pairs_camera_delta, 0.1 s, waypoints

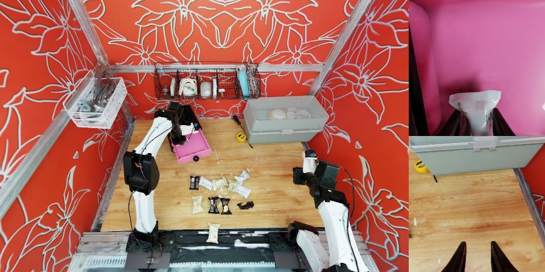R 433 157 795, 8 -18 98, 100 7 -7, 31. L -123 22 908, 12 40 91, 35 84 -42, 34. Camera 874, -1 -64 -77

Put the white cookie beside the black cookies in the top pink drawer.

R: position x=+0 y=+0 z=-1 rotation rx=-0.2 ry=+0.5 rz=+0.3 grip=-1 | L: position x=+0 y=+0 z=+0 rotation rx=-0.1 ry=+0.5 rz=-0.1 grip=+31
